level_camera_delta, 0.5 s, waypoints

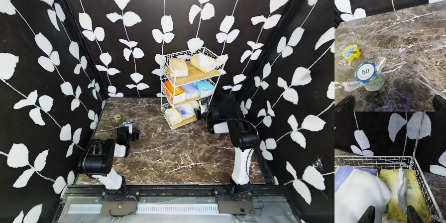R 237 770 669, -36 25 90, 93 0 38, 41. L -249 809 506, -8 48 87, 98 18 -1, 95. Camera 870, 1 77 64, 100 -1 0

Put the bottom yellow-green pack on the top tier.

R493522528485502495499
